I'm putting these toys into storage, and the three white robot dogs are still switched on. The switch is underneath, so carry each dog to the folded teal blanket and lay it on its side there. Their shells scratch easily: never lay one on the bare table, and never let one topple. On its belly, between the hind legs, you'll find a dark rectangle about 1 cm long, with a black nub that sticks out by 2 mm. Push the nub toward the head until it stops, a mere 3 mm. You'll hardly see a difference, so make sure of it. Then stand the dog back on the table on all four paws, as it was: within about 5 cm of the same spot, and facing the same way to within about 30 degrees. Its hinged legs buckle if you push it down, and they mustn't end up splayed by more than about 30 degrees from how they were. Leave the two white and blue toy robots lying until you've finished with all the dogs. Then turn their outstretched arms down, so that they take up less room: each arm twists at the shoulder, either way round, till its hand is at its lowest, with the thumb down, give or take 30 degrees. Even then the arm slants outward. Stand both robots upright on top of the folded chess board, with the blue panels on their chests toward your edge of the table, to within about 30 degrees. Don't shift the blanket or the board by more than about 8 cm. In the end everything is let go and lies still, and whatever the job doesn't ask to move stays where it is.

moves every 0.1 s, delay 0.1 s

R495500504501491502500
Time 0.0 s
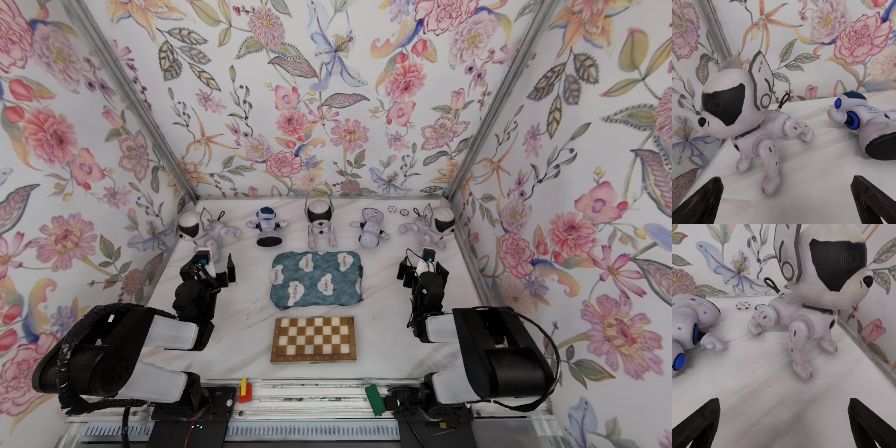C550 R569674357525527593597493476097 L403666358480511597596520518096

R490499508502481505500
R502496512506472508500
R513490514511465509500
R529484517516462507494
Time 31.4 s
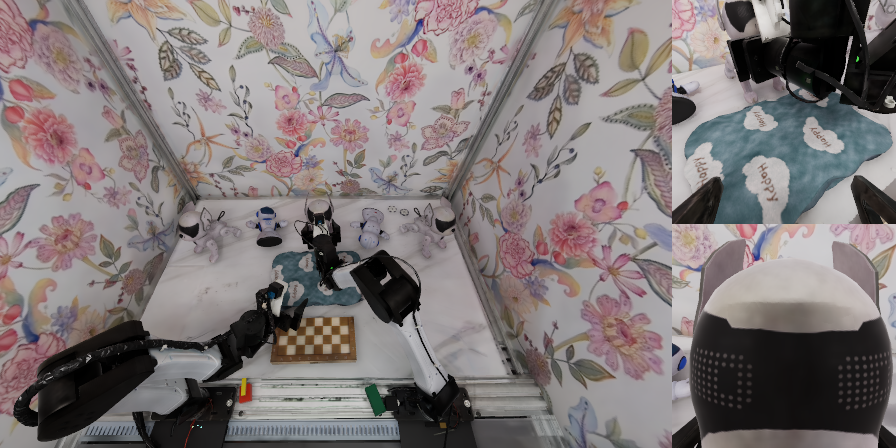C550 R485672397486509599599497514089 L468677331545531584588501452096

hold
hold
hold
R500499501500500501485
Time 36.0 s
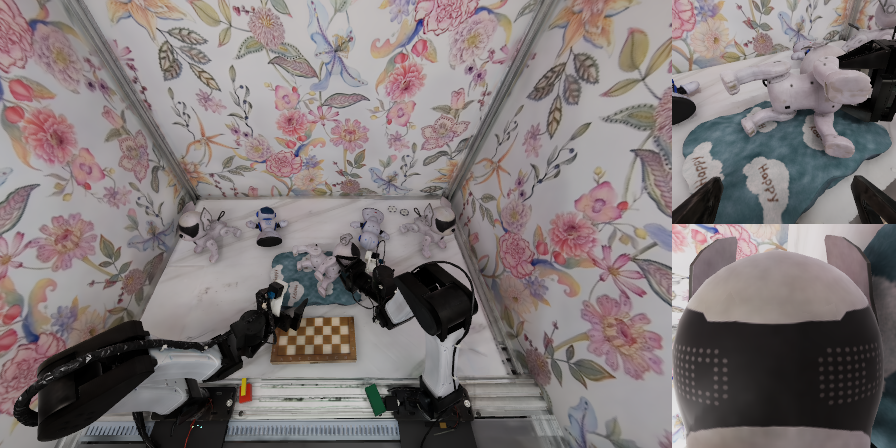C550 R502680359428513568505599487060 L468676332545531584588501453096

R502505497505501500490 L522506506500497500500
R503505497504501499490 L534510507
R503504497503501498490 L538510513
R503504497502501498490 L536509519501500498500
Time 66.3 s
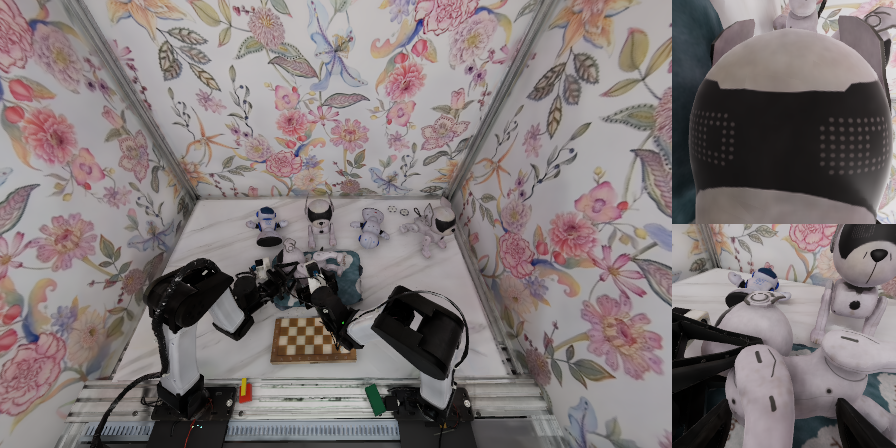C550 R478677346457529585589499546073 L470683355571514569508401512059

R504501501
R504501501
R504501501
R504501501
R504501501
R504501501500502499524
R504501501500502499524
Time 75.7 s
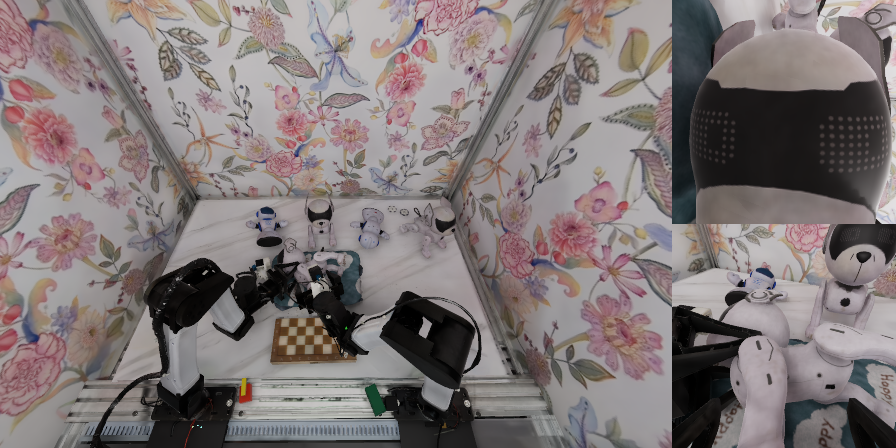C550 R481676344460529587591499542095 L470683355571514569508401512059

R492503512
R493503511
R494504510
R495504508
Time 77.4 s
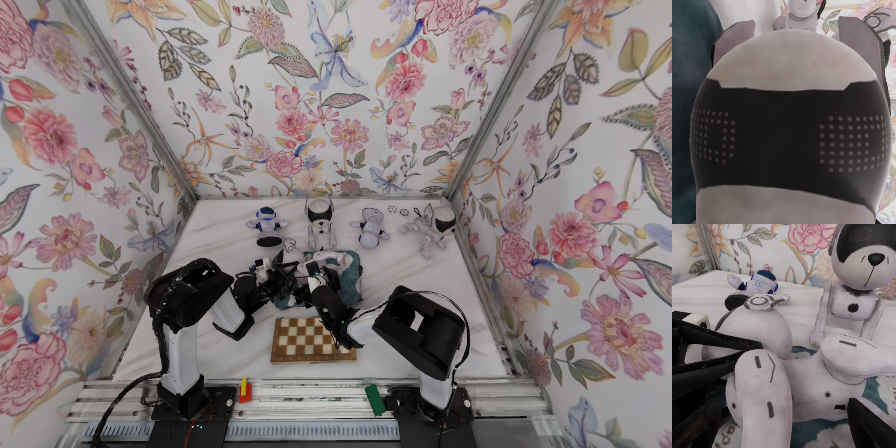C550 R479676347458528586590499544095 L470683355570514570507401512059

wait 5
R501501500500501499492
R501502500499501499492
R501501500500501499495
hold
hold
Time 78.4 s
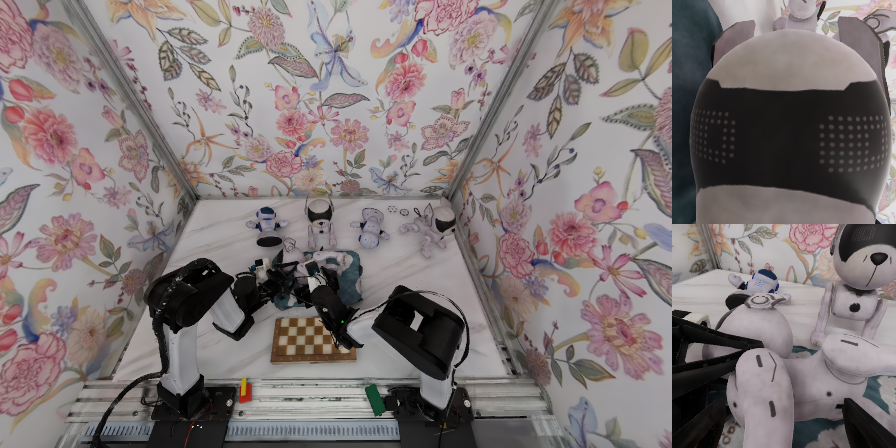C550 R478676347458529586590499544088 L469683355570514570507401512059

hold
R502500500500501500491
R502501500500501500491
R502500500500501500495
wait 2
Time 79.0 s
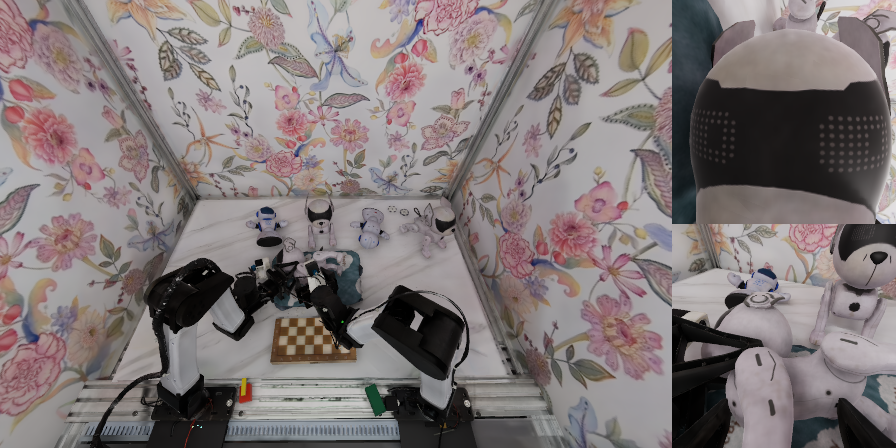C550 R479676347458529586590499544080 L469683355570514570508401512059

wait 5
R501500499500500500506
R501500499500500500506
R501500497501500500514
R501500496502499501510
R500501496506498503506
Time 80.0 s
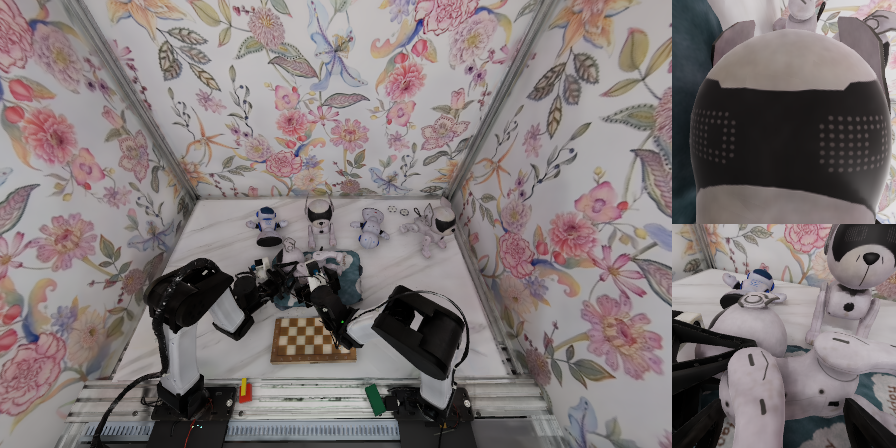C550 R480676347461529587591498542092 L469683355570514570508401512059

R499502495510497506500
R499502496513497507500
R499500497515497507500
R499496498512498505500
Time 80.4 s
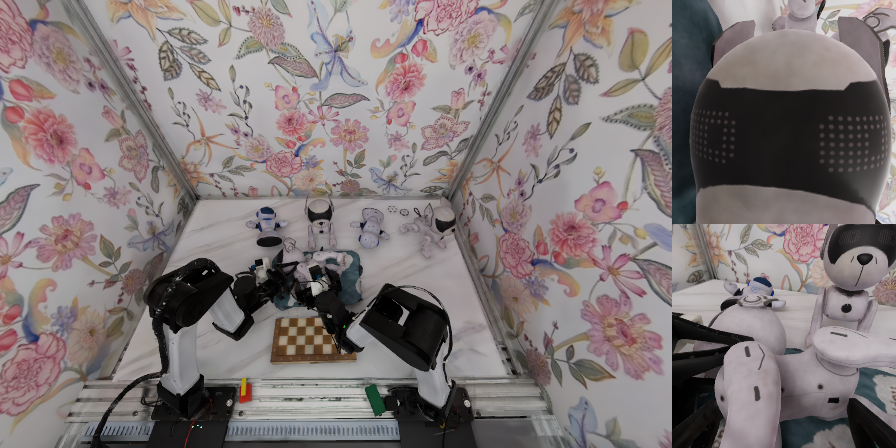C550 R480679347459518589591499542095 L469683355571514569508401512059

R498492500509498503500
R498490500506498502500
R498490501504498502500
R498491501503498503500
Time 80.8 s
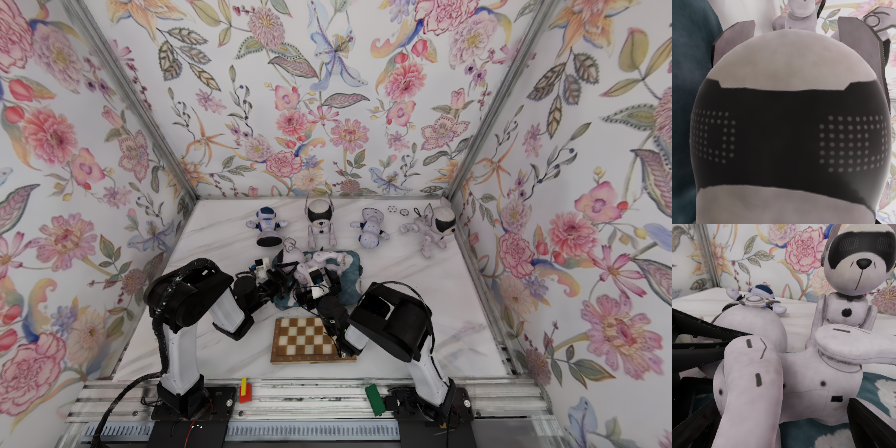C550 R480680347458514590590497542095 L470683355571514569508401512059

R498491501503498503500
R498491501503498503500
R498491500503498503500
R498491500503498503500
R498491500503498503500
R498492500502499503500
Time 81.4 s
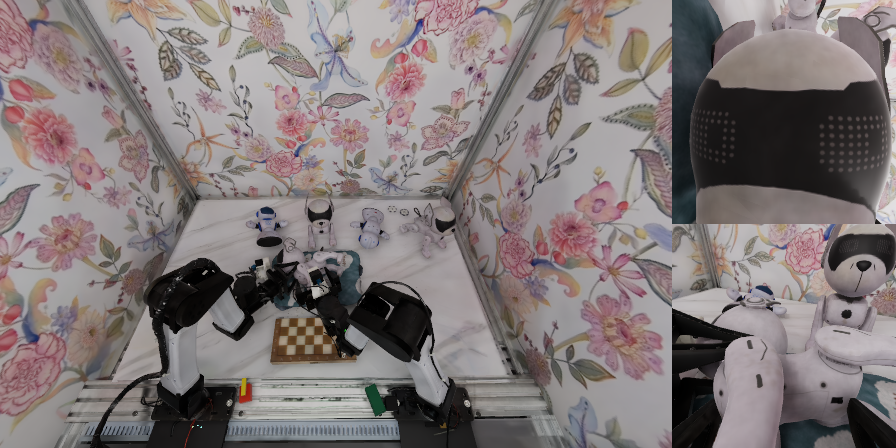C550 R480679347458513590590497543095 L470683355571514569508401512059

R498493500502499503500
R498495500
R498496500
R498496500
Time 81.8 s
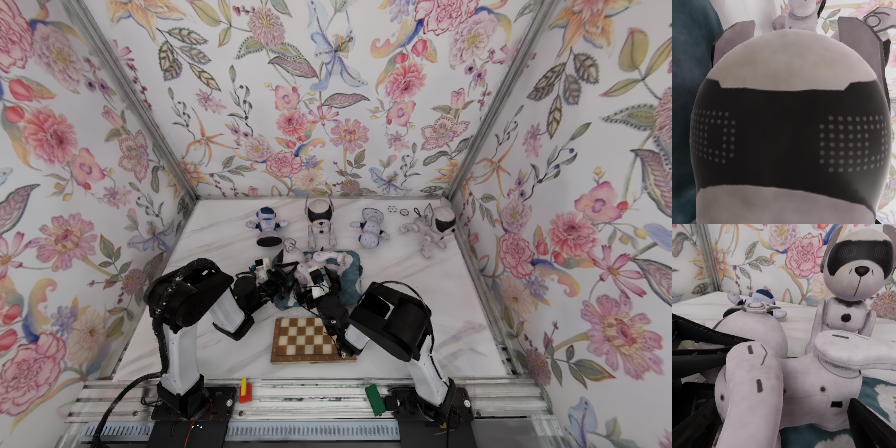C550 R480678347458512590590498543095 L470683355571514569507401512059

R498496499
R498496500
R499497500
R499497500
R499497500
R499499499
hold
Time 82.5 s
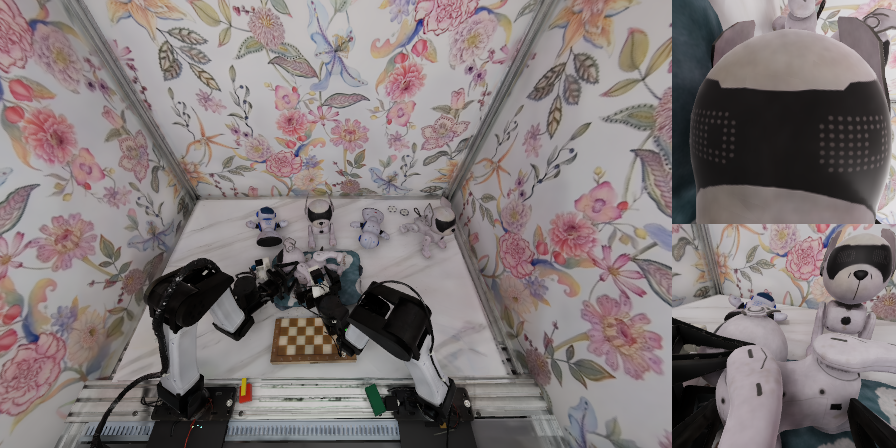C550 R480678348457510590590498543095 L470682355571514570507401512059

hold
R499500499500500500488
R499500499500500500488
R500501499500500499491
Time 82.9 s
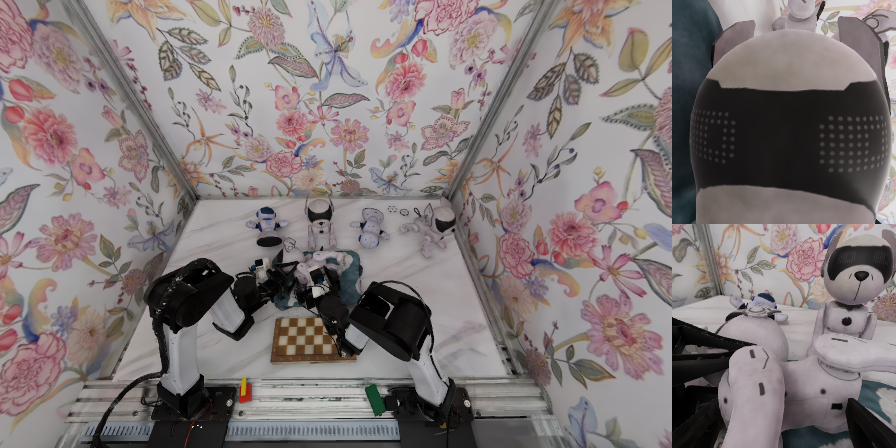C550 R479677347456510589590499544087 L469682355570514570507401512059

R502502501
R502502501
R502502501
R502502501499501499486
R502502501499501499486
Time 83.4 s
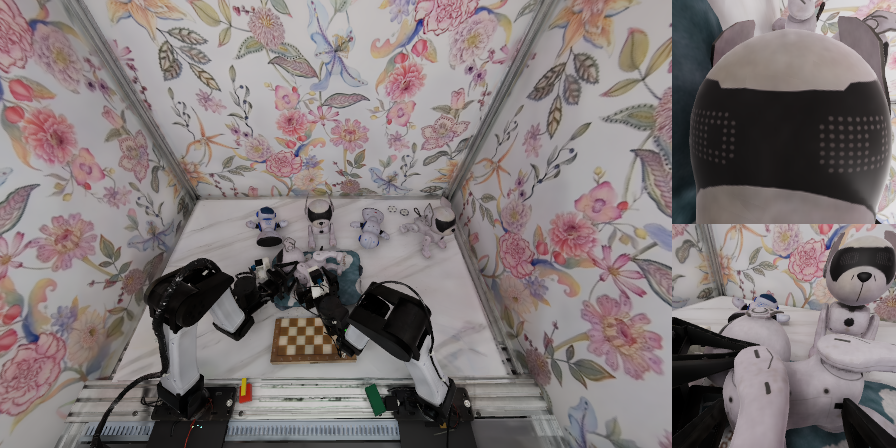C550 R479677347456510589590499544085 L469682355570514570507401512059

R502502501499501499489
R502501501499501499489
R502501501499501499489
R502502501
R502501501
R502501501
R502501501
R502501501
R502502501
R502501501
R502501501
R502501501499501499514
R502502501499501499513
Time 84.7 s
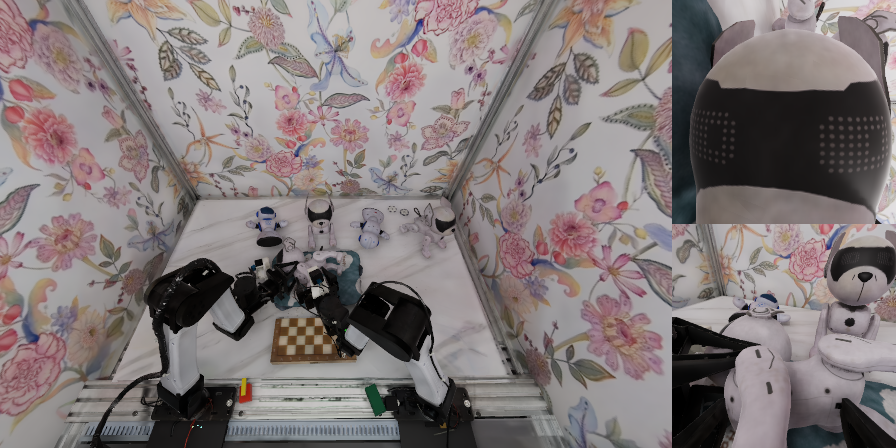C550 R479677347456510589590499544085 L469682355570514570507401512059

R502501501499501499510
hold
R498501499
R498501499
R500501496498499498500
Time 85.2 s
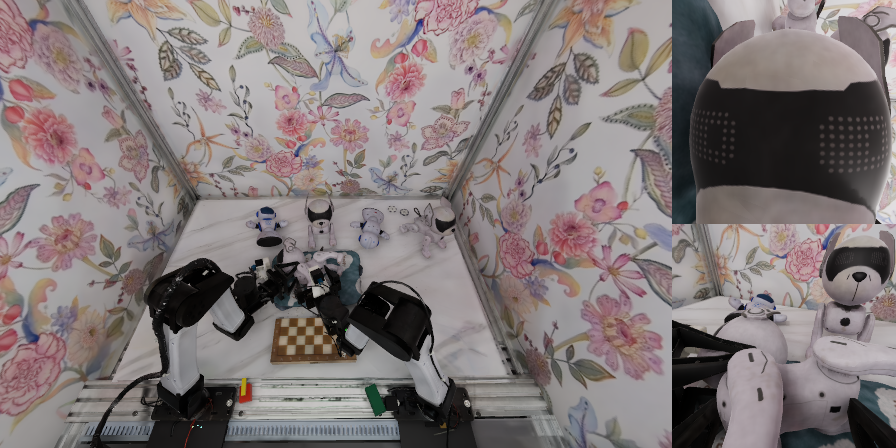C550 R480677348457510590590499543095 L470683355570514570508401512059

R501501494496499497500
R504501488492499496500
R506501482488499495500
R506502481488500496500 L498500501
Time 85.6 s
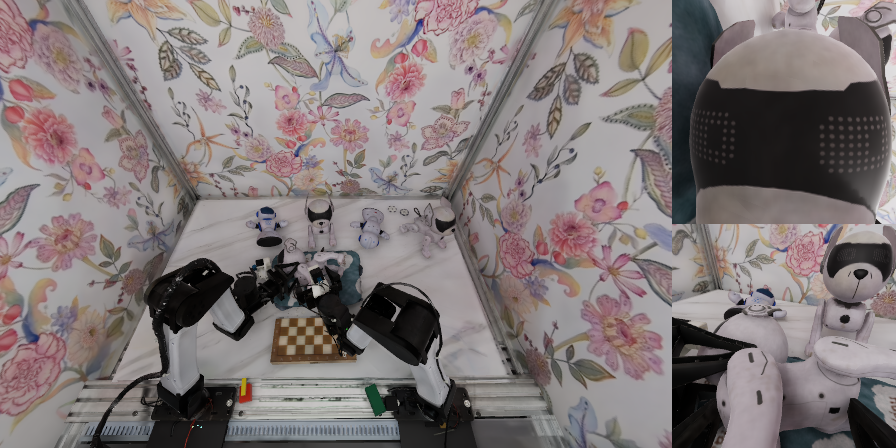C550 R481676346458517589590497543096 L471682354573514567508401512059

R506504484490500496500 L496500504500496500490
R502513487492499496500 L495500506500495500490
R501518488493499496500 L495500506500495500490
R500515490495499497500 L495500506500495500490
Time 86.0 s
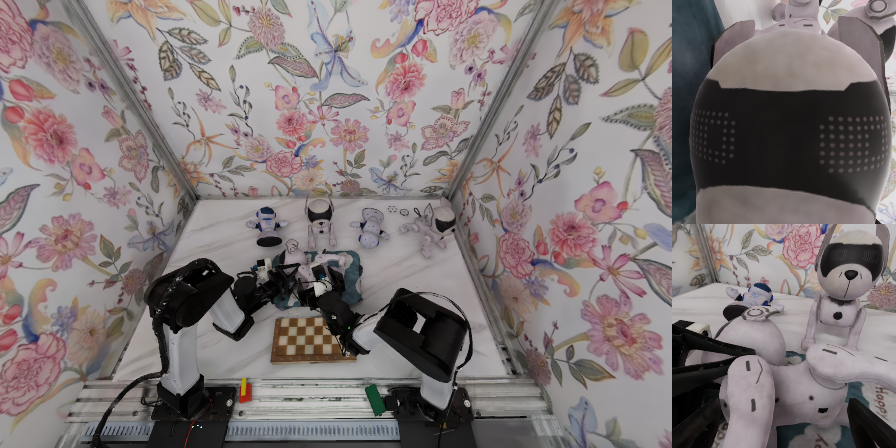C550 R483675345459523588591498542096 L471683353573514566508401512059

R498509491497499499500 L495500505500496500490
R498506492 L496499505500496500490
R497504492 L496499504500497500490
R498503493 L496500504500497500490
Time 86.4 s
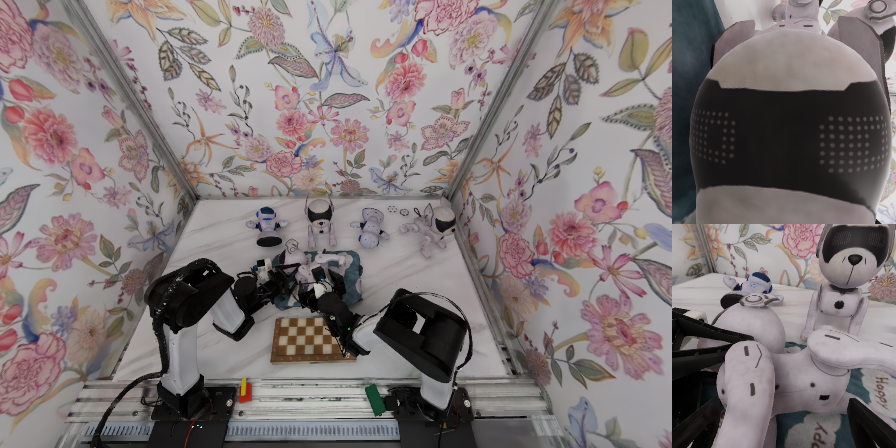C550 R483677343459526588590498543096 L471683353573514567508401512059

R499501496 L496500504
L496499504
L497499503
L498499502
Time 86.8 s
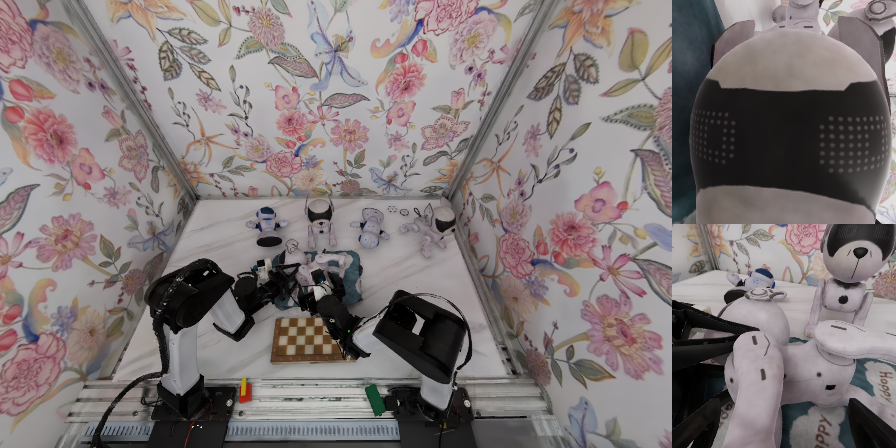C550 R483677342459526587590498543096 L471683354572514568508401512059

L498499502
L498500502
L498500502
L499500502
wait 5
R504496496500501501500
R508494491500502501500
R515489479499503501500
R519486470498503500500
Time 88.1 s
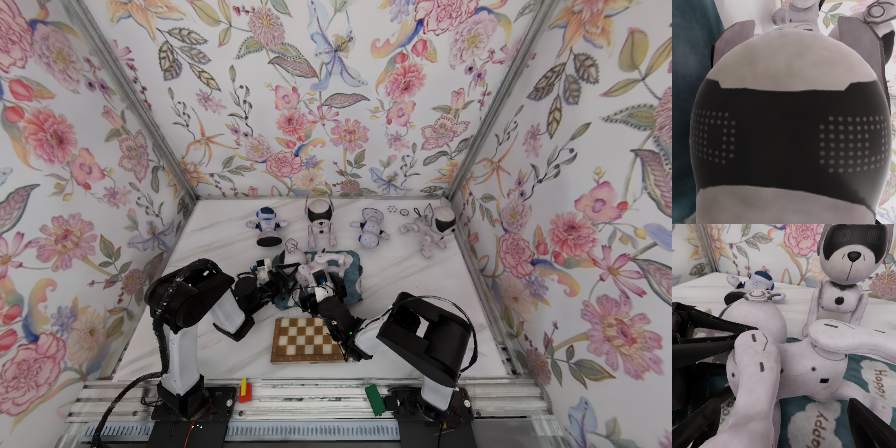C550 R484675339459525588591500542096 L471683354572514568508401512059

R523486465497502498500 L500494500
R524489466496501496500 L500488500
R522499477495501494500 L500474500
R519508486495500492500 L501460499
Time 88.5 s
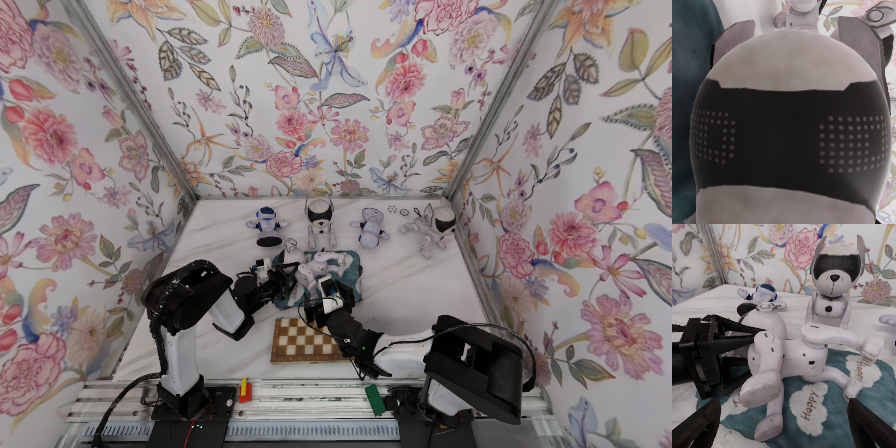C550 R490665328457522588590503543096 L470682355570517569509401514059

R513515494495501492500 L502446496505503501490
R508518497496500492500 L503439494508506502490
R504515499497500494500 L492442494513506507490
R503512500497500495500 L481446496517505512490
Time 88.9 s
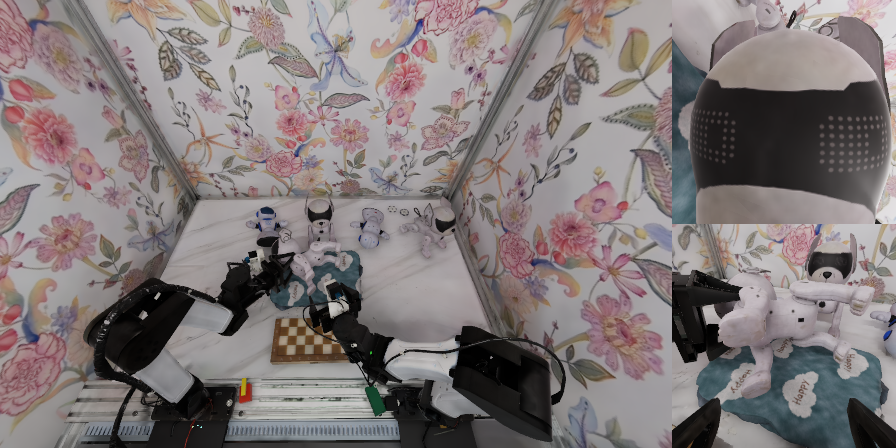C550 R493666327458525587590501543096 L467667355567515572510401511059

R502510500498500496500 L466453498522503517490
R502510500498500496500 L458456499526502520490
R501508500498500497500 L453461501528501522490
R501507500498500497500 L450466501528500524490
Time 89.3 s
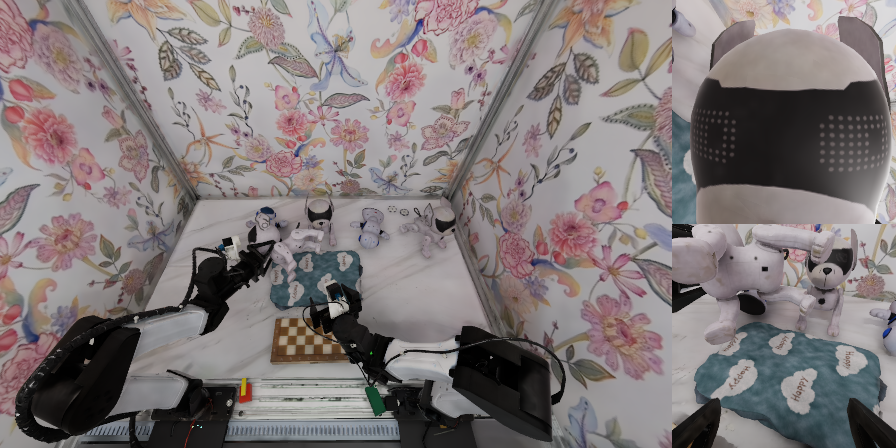C550 R493667327459527587590500543096 L448653359557511582528404494059

R501506501 L451470501527500526490
R500504501 L453470502527500528490
L455470504527500530490
L456467507528500531490
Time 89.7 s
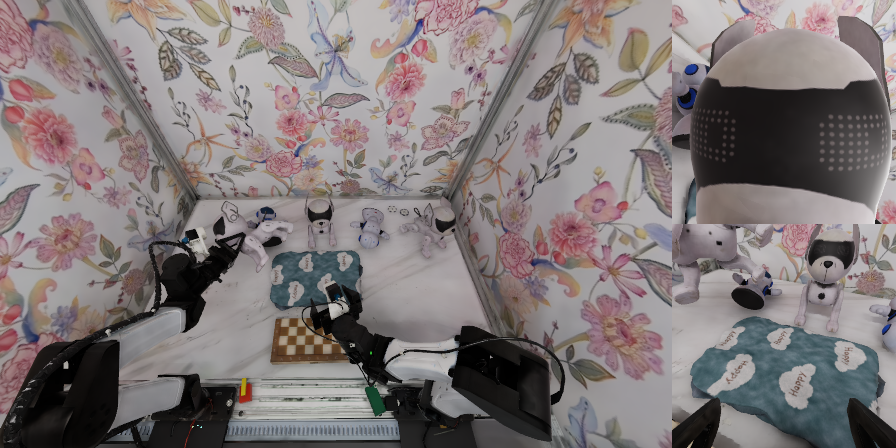C550 R494669326459529587590498543096 L427649362544510589550415485059

L457465511528501533490
R498498500 L457464515528502535490
R499498500 L459469517527503538490
R499498500 L460472518526504540490
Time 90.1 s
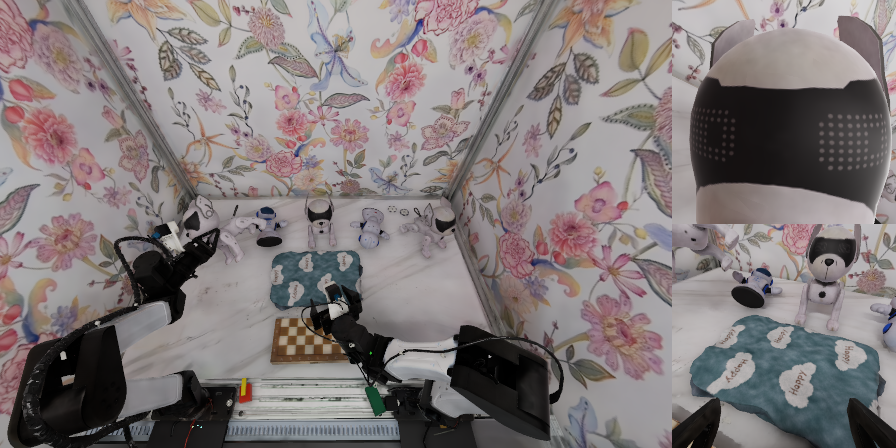C550 R494669326459529586590498543096 L406647367531508595574435481059

R499498500 L462480521525506542490
R499498500 L463486523524508543490
R499498500 L469498526522511542490
R499498500 L476508527520514540490
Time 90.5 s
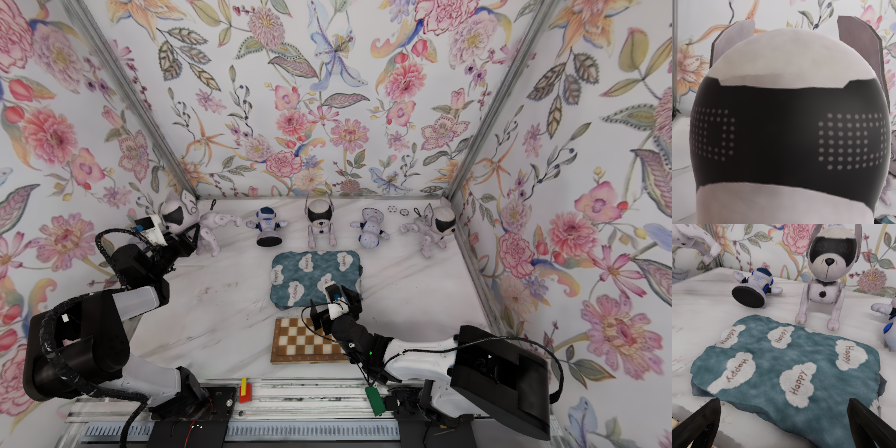C550 R493669326459530586590498543096 L386649375524506597592466479059

R499498501 L490520525516516532490
R499498501 L501528522514517525490
R499498501 L510527514511516516490
R499498500 L513522509510514510490
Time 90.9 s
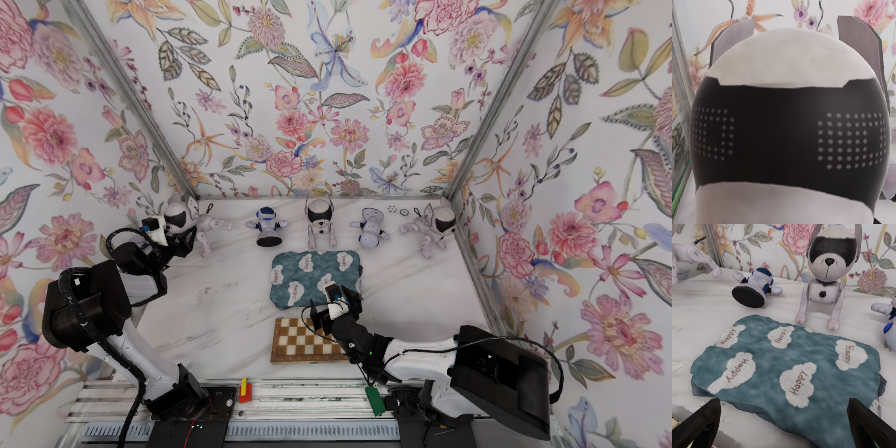C550 R493669326459530586590498543096 L376666385529509595596490472059

R499498500 L514510503510511507490
L513501501511510507490
L513498499510509506490
L513497499508509505490
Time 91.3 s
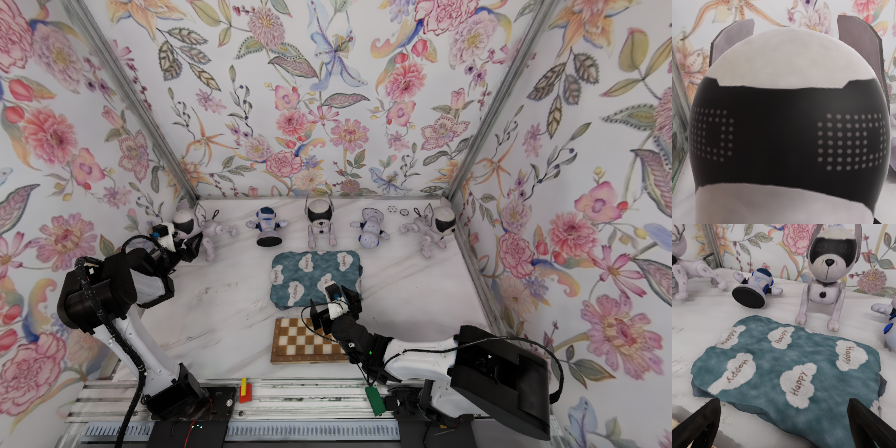C550 R493669326459529586590498543096 L376672386531506595595494470059

L513496499506509504490
L513495499505509503490
L513495499505509503490
L513495499505508503490
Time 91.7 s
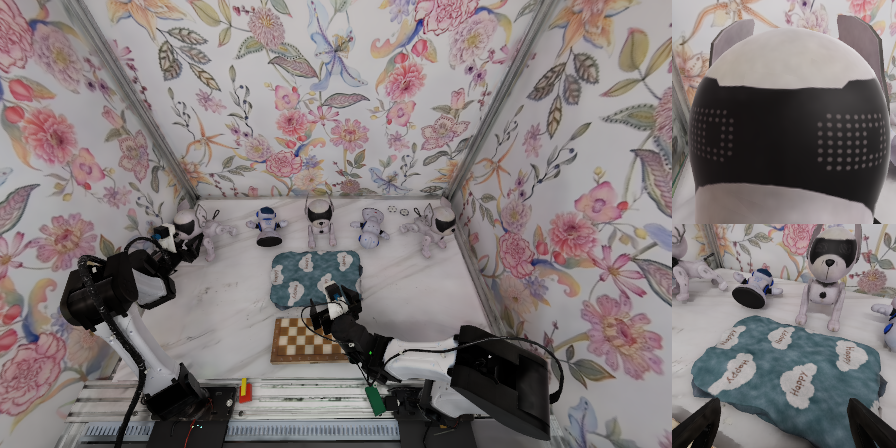C550 R493669326459529586590498543096 L376672386531505595595495469059

L513495498505508503490
L512494498504508502490
L510494499503506502490
L507494499502504502490
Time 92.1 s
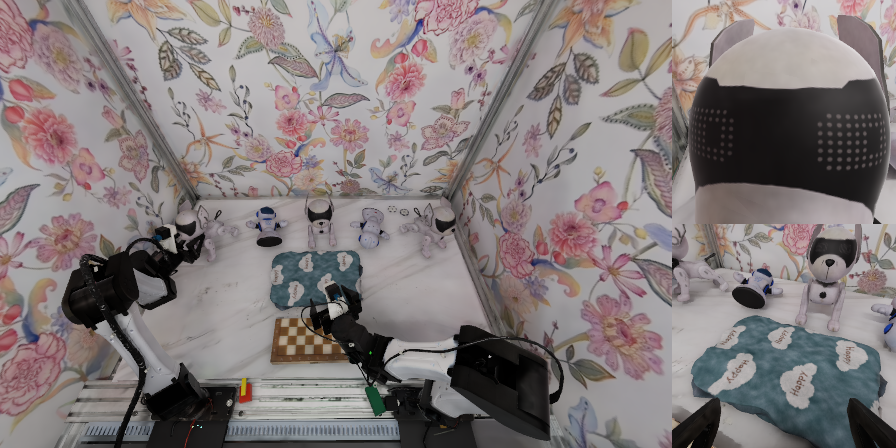C550 R493669326459529586590498543096 L378672385536503593593498464059

L504497500
hold
hold
L498499500
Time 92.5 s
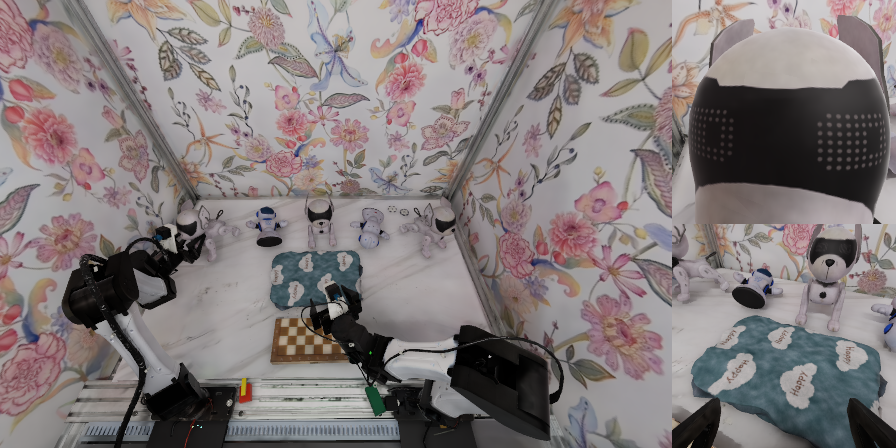C550 R493669326459529586590498543096 L379671385537503593593499463059

L498499500
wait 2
L499500500
L499501500
L499503500
L500506500
L500508500
L500510500
L500512500500500499514
L500513500500500499505
L500511499500501499528
